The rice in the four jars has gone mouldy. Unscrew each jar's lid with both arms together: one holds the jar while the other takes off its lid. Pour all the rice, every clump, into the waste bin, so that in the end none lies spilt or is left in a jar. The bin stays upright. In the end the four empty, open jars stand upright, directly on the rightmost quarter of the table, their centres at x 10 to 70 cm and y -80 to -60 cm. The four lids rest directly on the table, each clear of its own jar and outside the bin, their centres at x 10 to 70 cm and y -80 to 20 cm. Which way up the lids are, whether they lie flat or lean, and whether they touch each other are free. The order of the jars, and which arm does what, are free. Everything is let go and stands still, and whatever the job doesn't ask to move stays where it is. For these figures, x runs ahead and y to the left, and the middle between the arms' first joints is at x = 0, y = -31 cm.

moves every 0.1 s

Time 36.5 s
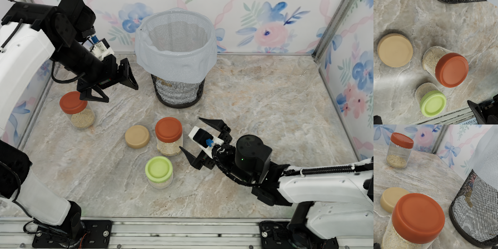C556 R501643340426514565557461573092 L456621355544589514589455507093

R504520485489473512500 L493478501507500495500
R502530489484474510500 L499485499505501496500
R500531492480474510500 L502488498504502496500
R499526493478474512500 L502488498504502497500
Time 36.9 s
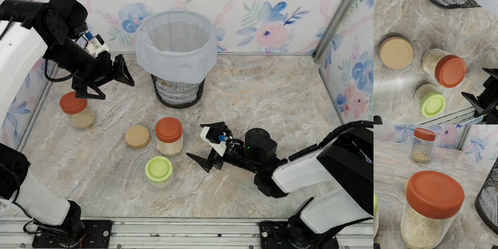C556 R503656340414520547543480588092 L455619356545588516588454507093

R498515495481477513500 L502488498504502497500
R496506499484480513500 L501488498504501497500
R497500501490486510500 L501489499504501497500
R500501502493492506500 L501491499503501498500
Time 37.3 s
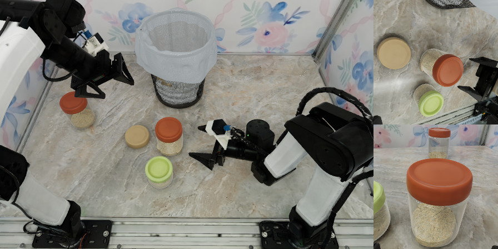C556 R503660343407518531531498595092 L455618356547587517587452505093

R501501499496496504500 L501494499
R501501497497498502500 L501498500
R501501496497498501500
R502501497
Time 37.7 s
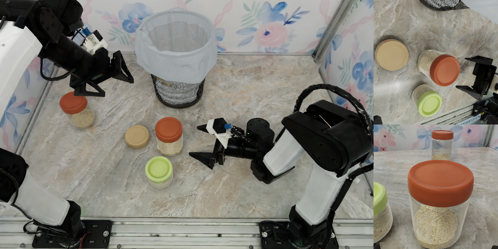C556 R503660343406517528529499596092 L455616356548586518587451504093

R502501498
R502501498
R502501498
R501501498
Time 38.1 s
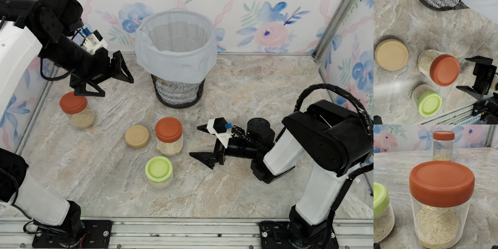C556 R503660342405517527528501596092 L455616356548586518587451504093

R501502499
R501502499
R501502499
hold
R501502499
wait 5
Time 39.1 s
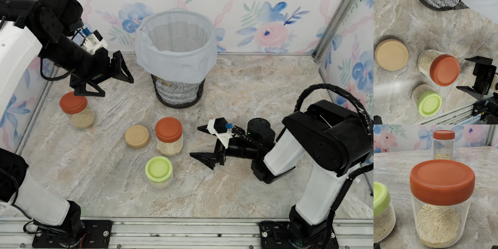C556 R503660342405517527528502596092 L455616356548586518587451504093

R495501500500498501500
R491501500501495502500
R480504506501490503500
R470503512503486505500
R467503518504487505500
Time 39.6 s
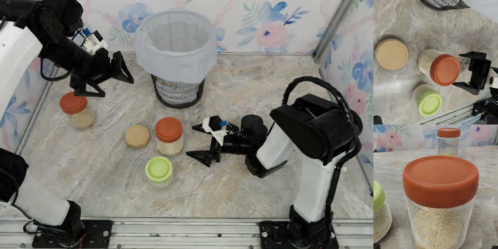C556 R498663345403516520521503598092 L455617356548586518587451504093

R468506516503489504500
R472504511502494503500
R474502508501497502500
R475500504
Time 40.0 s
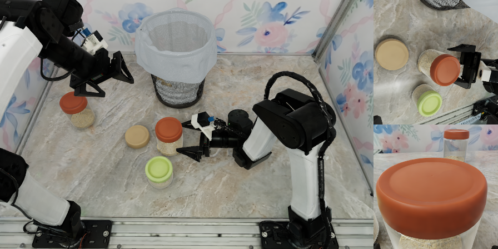C556 R490665348402513512513503599092 L455617356548586518587451504093

R475498505
R478499504501501501500
R480500503501500500500
R487501503
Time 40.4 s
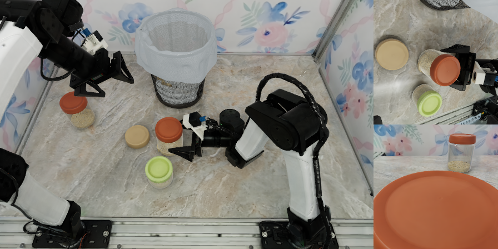C556 R484665347401512510510501599092 L455617356548586518587451504093

R491501504
R495502504
R495503504
R495502504
R495502504
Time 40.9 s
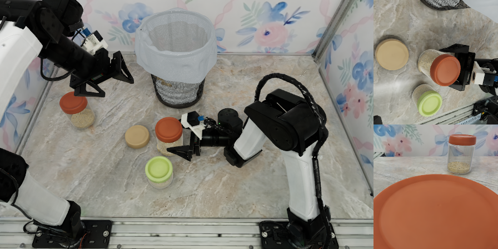C556 R483664348401512511511501599092 L455617356548586518587451504093

R496502502500501500475
R498503501500501500475
R499502501500501500484
R500502500500501499484
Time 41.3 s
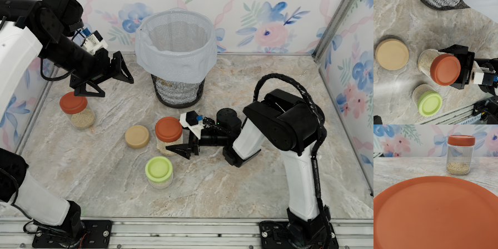C556 R483664348401512511511501599084 L455617356548586518587451504093

R500502500499501499484
R500502500
R500502500
R501499502499502498490
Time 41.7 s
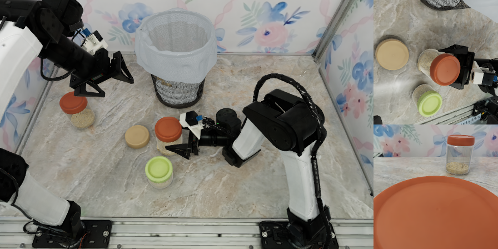C556 R482664349401512511512501599084 L455617356548586518587451504093

R501497504498503496490
R501485510503509495490
R500473517508515494490
R501465524519523492490
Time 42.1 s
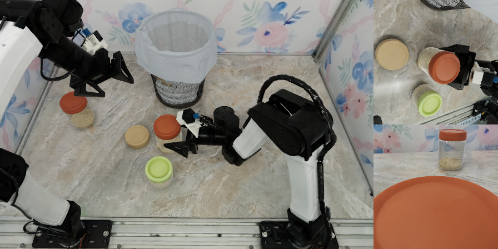C556 R482663351404518521521499598084 L455617356548586518587451504093

R501457527529528491490
R497454528535529488490
R495454530537530486490
R487451530537529485490
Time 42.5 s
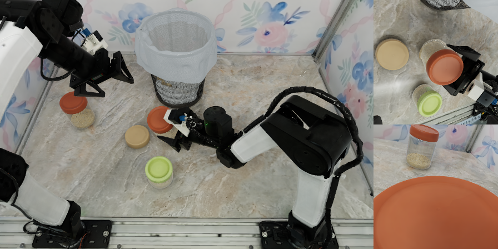C556 R479658357415523548540469586084 L455617356548586518587451504093

R480444530538528485490
R474438521534523490490
R473437511530518494490
R479445504522511499490
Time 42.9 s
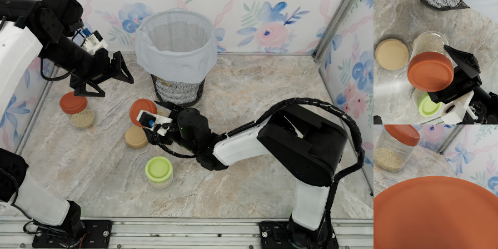C556 R468649360428519567546441566084 L455617356548586518587451504093

R483453500516506503490
R491463502510503505490
R496468504508502506490
R499470506507501506490
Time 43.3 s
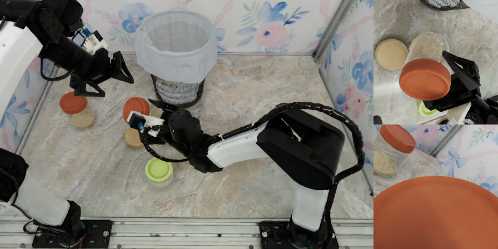C556 R466646360431517570546436561084 L455617356548586518587451504093

R498470505506500507490
R497470504506500508490
R497469504506500508490
R497470504506500508490
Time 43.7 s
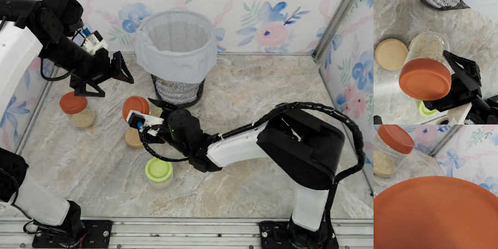C556 R465644360431515571547435560084 L455617356548586518587451504093

R499473503505500507490
R499479501504500506490
R500484499503499504490
R500488499502499503490
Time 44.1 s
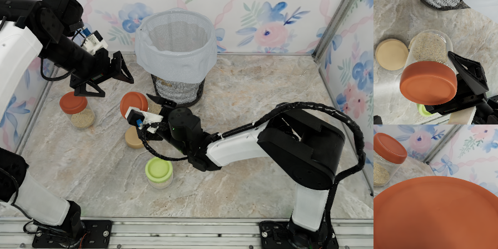C556 R464640361430510571550435558084 L455617356548586518587451504093

R501491499
R500495499
hold
R500503499
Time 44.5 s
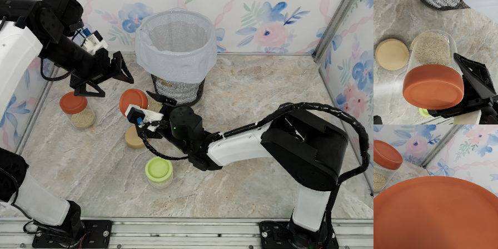C556 R464637360430507571551436557084 L455617356548586518587451504093

R500504500
R500504500
R500504500
R500504500
R501503500
R501503500
R501504500
R501504500
R501503500 L502505510502498501500
R501503500 L505511520504497501500
R501503500 L510523527503497502500
R501503500 L515531529502498503500
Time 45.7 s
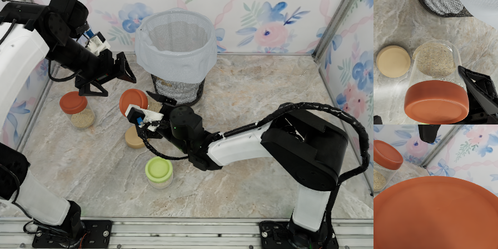C556 R464637361430507571551436557084 L456620359546586520587452506093

R500503500 L517528517502499502500
R500503500 L516521505503499501500
R500502500 L512510491504499500500
L509501483505499499500
